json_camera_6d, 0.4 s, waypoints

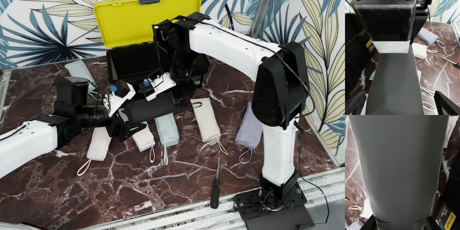R 3 -49 719, -18 63 75, -46 -73 50, 52. L -106 -3 675, 79 -7 61, 45 73 -51, 93. Camera 722, 0 -56 -83
{"right": {"position": [0.003, -0.049, 0.719], "rotation": [-0.868, 0.259, -0.424, -0.463, -0.731, 0.502], "gripper": 0.052}, "left": {"position": [-0.106, -0.003, 0.675], "rotation": [0.410, -0.679, -0.609, 0.451, 0.732, -0.511], "gripper": 0.093}}

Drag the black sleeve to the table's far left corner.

{"right": {"position": [0.004, -0.049, 0.719], "rotation": [-0.868, 0.258, -0.425, -0.463, -0.730, 0.503], "gripper": 0.012}, "left": {"position": [-0.105, -0.005, 0.683], "rotation": [0.401, -0.691, -0.601, 0.477, 0.718, -0.507], "gripper": 0.082}}
